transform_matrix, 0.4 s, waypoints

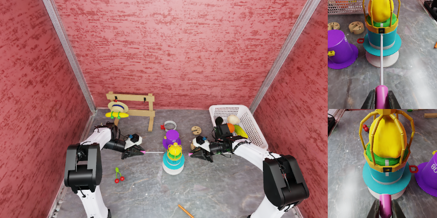R 317 -83 133, 0 87 -49, 100 -2 -2, 13. L 324 179 134, -1 -88 -47, -100 1 0, 14. Camera -97 72 888, 69 0 -72, 1 -100 2
right matrix: 0.028 1.000 0.004 0.317 0.485 -0.017 0.874 -0.083 0.874 -0.023 -0.486 0.133; gripper: 0.013
left matrix: -0.006 -1.000 -0.010 0.324 -0.466 0.012 -0.885 0.179 0.885 -0.001 -0.466 0.134; gripper: 0.014

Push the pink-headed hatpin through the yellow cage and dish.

right matrix: 0.012 1.000 0.017 0.321 0.479 -0.021 0.877 -0.081 0.878 -0.003 -0.479 0.136; gripper: 0.000
left gripper: 0.000
